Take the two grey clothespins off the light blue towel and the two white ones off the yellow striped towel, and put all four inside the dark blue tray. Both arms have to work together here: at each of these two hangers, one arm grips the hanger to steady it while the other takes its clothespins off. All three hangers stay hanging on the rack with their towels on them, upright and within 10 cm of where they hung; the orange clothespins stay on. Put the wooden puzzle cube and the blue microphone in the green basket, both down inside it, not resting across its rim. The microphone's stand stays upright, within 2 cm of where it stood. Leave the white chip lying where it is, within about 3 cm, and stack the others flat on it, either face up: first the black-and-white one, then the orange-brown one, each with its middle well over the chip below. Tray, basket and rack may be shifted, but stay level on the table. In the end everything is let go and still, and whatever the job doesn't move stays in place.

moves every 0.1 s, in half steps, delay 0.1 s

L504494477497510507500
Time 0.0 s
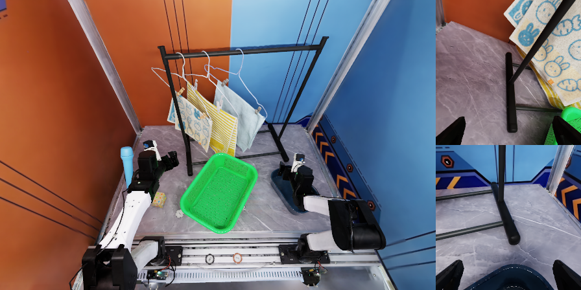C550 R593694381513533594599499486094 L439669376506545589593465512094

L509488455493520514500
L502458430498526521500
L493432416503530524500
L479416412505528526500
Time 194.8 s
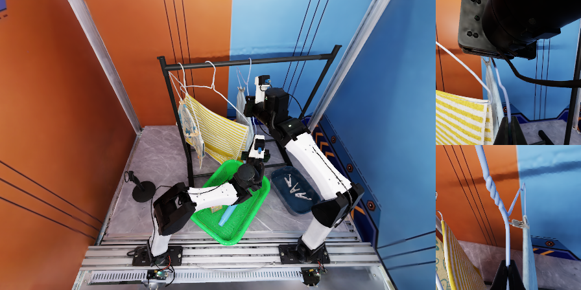C550 R529609404467518593594515530003 L536630372513472595599500486005

hold
L500500498499500496506
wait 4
R496502501500498500529
R496502501500498500529
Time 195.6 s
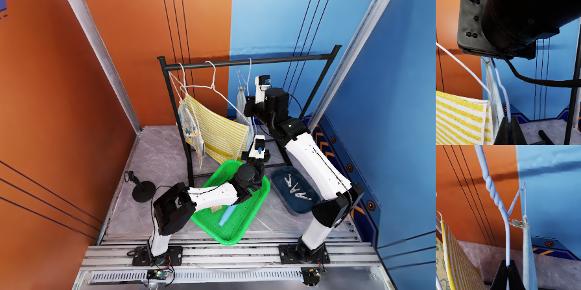C550 R529611404468521592594515530009 L536630372514471595599500486005

R496484503505498503518
R500430508523500512500
R502420512527502515500
R502420512527502515500
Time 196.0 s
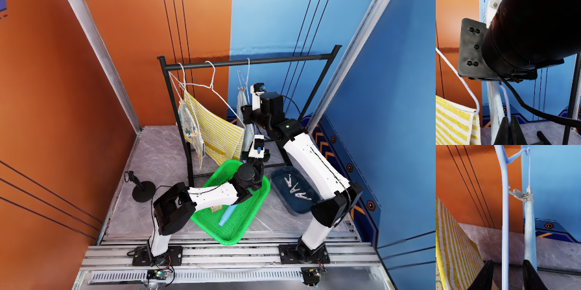C550 R528620402467533588594513530032 L536630372513471595599498486005

R502424512527502515500
R502430510525502513500
R505442495520502510500
R511454482516502507500
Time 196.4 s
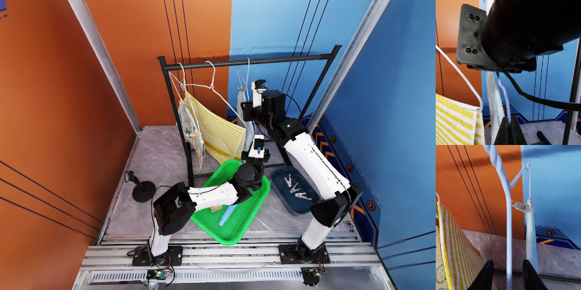C550 R528615403466527590594514531032 L536630372513471595599498486005

R510454457514496509500 L502502500500502502500
R510448437513492512500 L506502499502504502500
R528442444516488519500 L498502498500510502500
R541438459520484527500 L491502496500514502500
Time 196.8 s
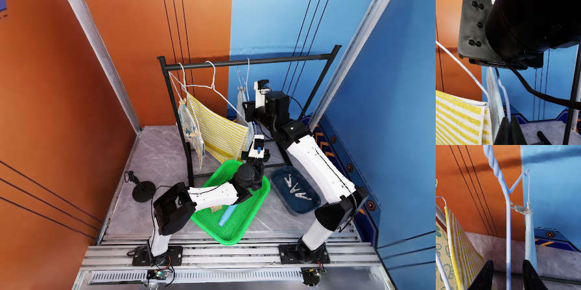C550 R529612399464524590593515533032 L536630372513471595599498486005

R551452500522490528508 L484502493500516502500
R560460535522498526508 L478500492498516502500
R541468541520500520505 L482500493498514502500
R527476554523496512514 L489500494498510502500
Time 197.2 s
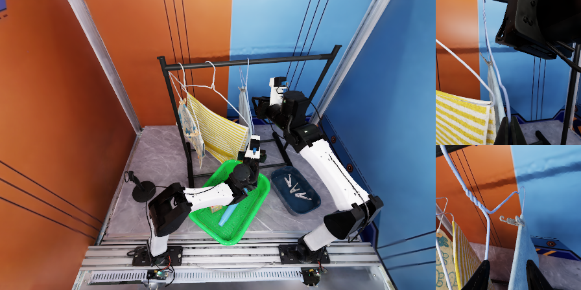C550 R539605399462512592591523535039 L533630372517470594598498481004

R520492569525496501514 L495500497498508502500
R511504567520494498507 L497500496498506502500
R507516566524490487514 L497500496498506502500
R501512559529482480514 L495502497499504504500
